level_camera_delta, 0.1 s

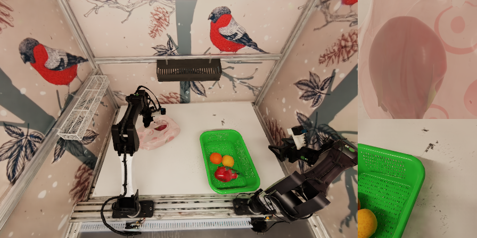R 456 611 335, -42 54 73, 89 10 44, 92. L -179 760 595, 27 95 13, 13 9 -99, 90. Camera 880, -1 78 63, 100 2 0

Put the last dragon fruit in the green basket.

R500500500500500500501 L512533516508504501501
